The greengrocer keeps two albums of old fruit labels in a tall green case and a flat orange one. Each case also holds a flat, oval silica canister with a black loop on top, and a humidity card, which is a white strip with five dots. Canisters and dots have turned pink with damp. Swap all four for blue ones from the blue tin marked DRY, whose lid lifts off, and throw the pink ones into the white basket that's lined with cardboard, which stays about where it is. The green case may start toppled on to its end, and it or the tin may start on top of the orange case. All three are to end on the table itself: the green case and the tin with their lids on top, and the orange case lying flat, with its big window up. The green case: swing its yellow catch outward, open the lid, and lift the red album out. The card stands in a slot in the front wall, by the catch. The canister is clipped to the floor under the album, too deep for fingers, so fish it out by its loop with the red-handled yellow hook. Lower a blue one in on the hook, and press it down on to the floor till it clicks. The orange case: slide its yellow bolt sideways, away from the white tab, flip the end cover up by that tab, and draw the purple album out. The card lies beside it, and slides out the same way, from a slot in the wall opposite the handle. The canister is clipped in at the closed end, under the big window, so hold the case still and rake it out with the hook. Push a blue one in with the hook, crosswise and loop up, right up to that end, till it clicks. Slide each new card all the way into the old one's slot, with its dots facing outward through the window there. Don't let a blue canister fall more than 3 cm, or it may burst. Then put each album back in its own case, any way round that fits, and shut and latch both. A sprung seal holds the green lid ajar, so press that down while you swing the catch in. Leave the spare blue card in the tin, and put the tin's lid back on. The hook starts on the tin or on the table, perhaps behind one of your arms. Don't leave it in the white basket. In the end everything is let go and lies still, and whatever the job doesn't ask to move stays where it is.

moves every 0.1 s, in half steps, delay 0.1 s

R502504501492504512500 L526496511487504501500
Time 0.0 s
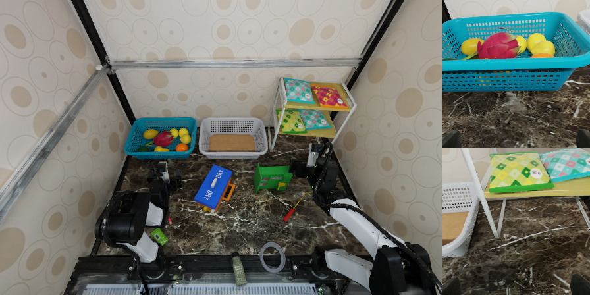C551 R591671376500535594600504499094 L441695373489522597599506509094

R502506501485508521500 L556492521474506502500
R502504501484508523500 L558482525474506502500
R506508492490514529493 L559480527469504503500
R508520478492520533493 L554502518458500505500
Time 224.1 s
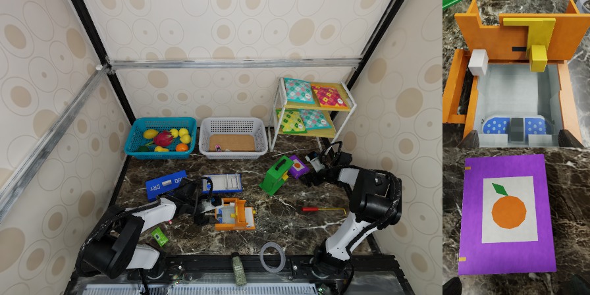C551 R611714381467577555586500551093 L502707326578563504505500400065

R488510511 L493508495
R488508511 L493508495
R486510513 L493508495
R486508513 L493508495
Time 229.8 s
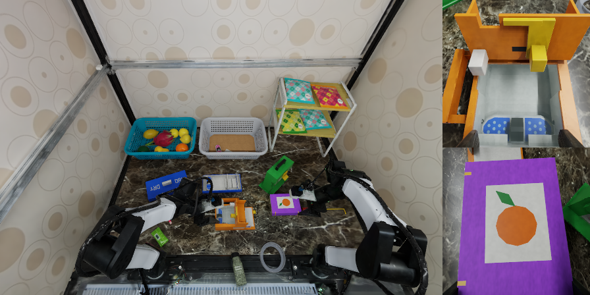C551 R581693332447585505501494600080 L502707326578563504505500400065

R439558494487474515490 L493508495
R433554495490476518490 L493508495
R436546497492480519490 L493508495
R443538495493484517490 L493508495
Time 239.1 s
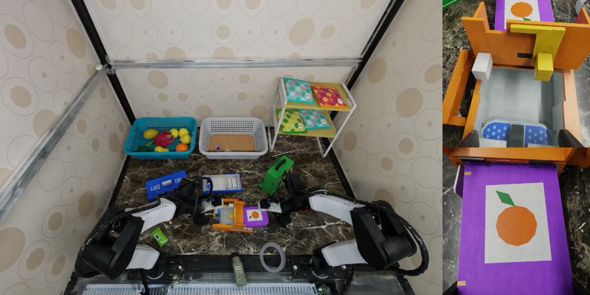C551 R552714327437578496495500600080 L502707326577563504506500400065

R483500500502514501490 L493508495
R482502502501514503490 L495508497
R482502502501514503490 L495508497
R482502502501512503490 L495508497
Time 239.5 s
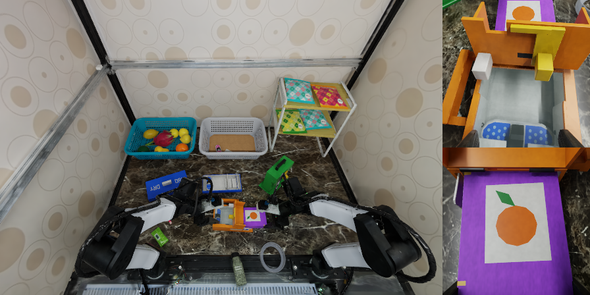C551 R550714325437578500500500600080 L502707326577563504506500400065

R482500502501512503490 L495508497
R481500504501512503490 L495508497
R482500505502510501490 L495508497
R481500506502508501490 L495508497
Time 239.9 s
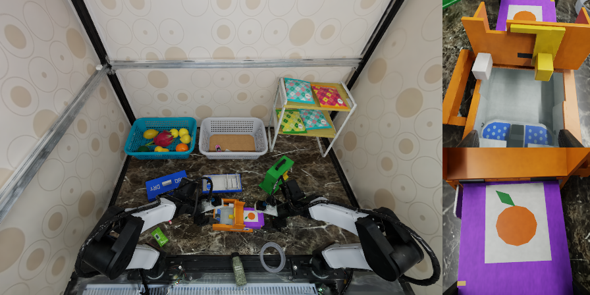C551 R548714324436577502504500600080 L502707326577563504506500400065

R480500508502506501490 L495508497
R481500506 L495508497
R480500508 L495508497
R477500508 L495508497
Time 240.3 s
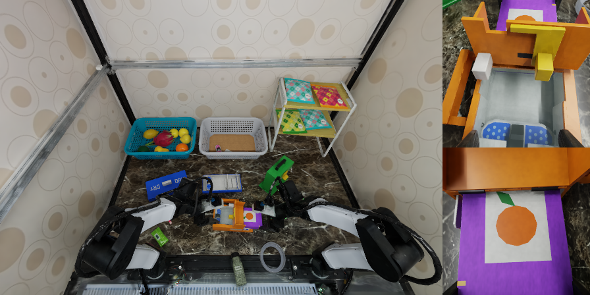C551 R546714324436577503505500600080 L502707326577563504506500400065

R479500510 L495508497
R476500510 L495508497
R474500509 L496508495
R476500510 L496508495
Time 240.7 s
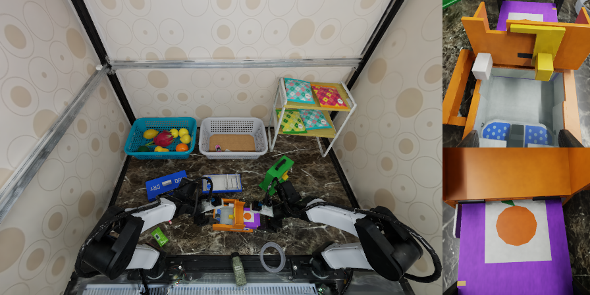C551 R544714324436577504506500600080 L502707326577563504506500400065

R476498510 L495508497
R473498511 L495508497
R473498511 L495508497
R473498511 L495508497
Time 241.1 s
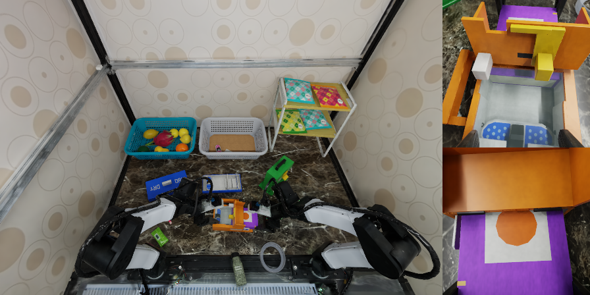C551 R541714324436577504506500600080 L502707326577563504506500400065

R473498511 L495508497
R473498511 L496508495
R479498510 L496508495
R485498511 L495508497
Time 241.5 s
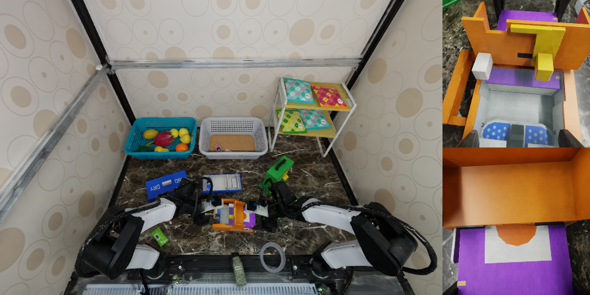C551 R539714324436577504506500600080 L502707326577563504506500400065

R488498511 L495508497
R488498511 L495508497
R488498511 L495508497
R488498511 L495508497
R490498510 L495508497
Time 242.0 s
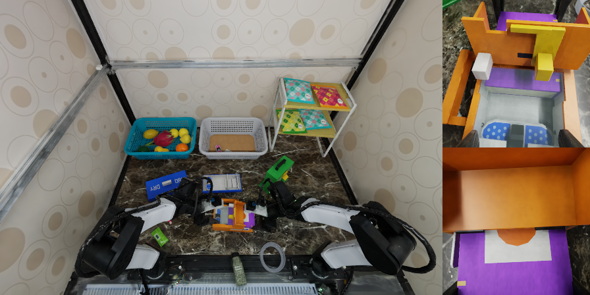C551 R538714324436577504506500600080 L502707326577563504506500400065

R494498508 L495508497
R498500506 L495508497
R498498506 L495508497
R499498504 L495508497
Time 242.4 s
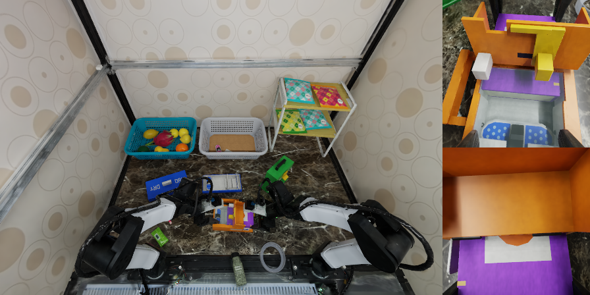C551 R537714325436577504506500600080 L502707326577563504506500400065

R499498504 L495508497
R499500504 L495508497
R499500504 L495508497
R499500504 L495508497
R499498504 L495508497
R499500504 L495508497
R499500504 L495508497
R499498504 L495508497
R499500504500502500515 L485480494
R499498504500502500515 L475452495
R499498504500502500513 L467426492
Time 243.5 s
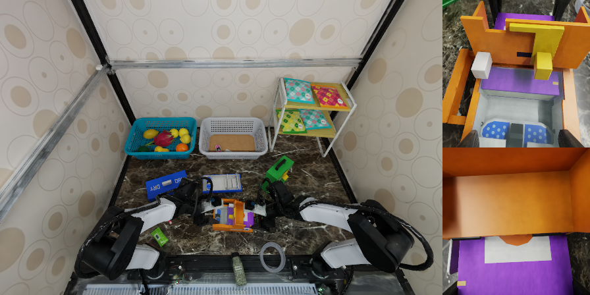C551 R537715325437577504507500600086 L500707326576565504506499400065

R498494499 L480428501
R508466496 L483430532506504495500
R520438492500496500500 L480442554508506496500
R528414488499494497500 L472440576511508495500
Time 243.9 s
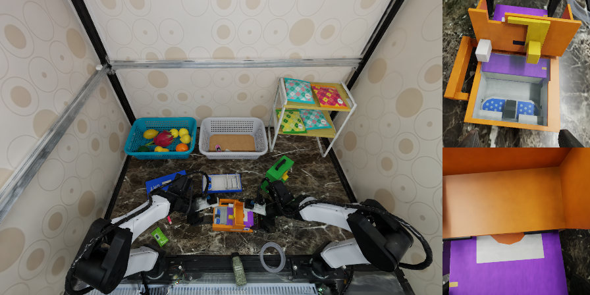C551 R538713326437578506509499600093 L494702325572569502508495400065

R526434484498494496500 L486446559513510492500
R514458473491492484491 L486450559513512492500
R504482459486492471491 L483454564510512492500
R496476461486494464495 L474454587512508494500
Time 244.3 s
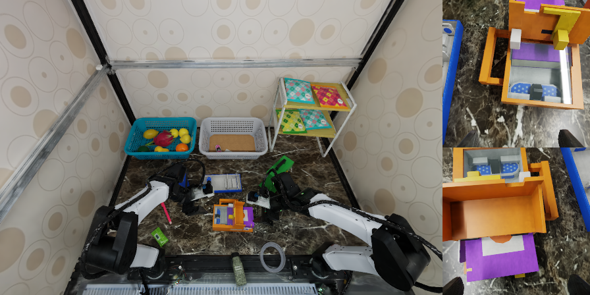C551 R539701328438578509509495600087 L489699334569573501507494400065

R500486468489496470500 L485456567514508490500
R499494470487502466467 L484454562513508492500
R494498467486502461467 L479454566511508495500
R477488467486502456483 L469450588511506498500
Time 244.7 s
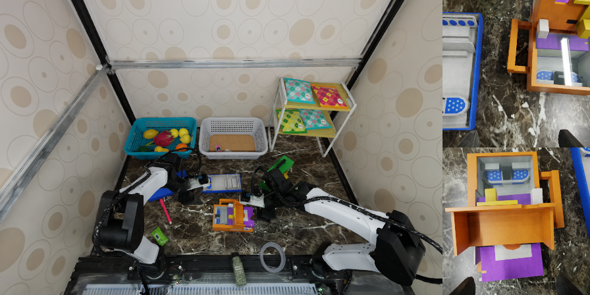C551 R534696326447585506505496600061 L484697343567574499505494400065

R488490475490502469500 L479456568513504499500
R494496474491506464466 L478462563510504500500
R494498469488506460465 L474466565509504501500
R477490470491504457481 L465466590508502503500
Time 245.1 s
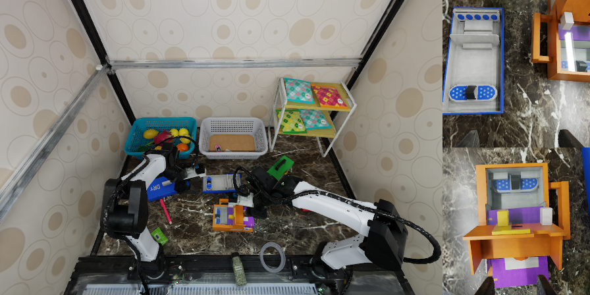C551 R527692324460591504504497600028 L479694353564576499504495400065

R489494473491502467500 L474470569509502501500
R491498472492504458482 L490472539509502497500
R482498466491504450482 L503474514509502494500
R483498471492502455494 L505474513508502491500
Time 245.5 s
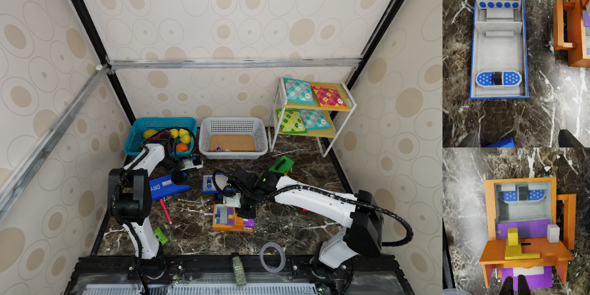C551 R519689322473596503503498600003 L474693361561579498504495400065

R497524469492502455500 L506472519510500492500
R521544473491504450500 L508472520511500491500
R524562483492504458500 L507474522511500491500
R527574482494500469500 L507478517508500491500
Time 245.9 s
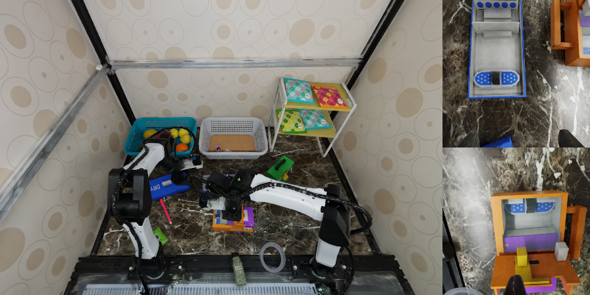C551 R511691320489599502504499600000 L474693361561579498503495400065

R535552481495500479500 L506482512507500493500
R532530486495500487500 L504488508503500495500
R522516489497498491500 L504494505
R522514489495498489500 L502496504
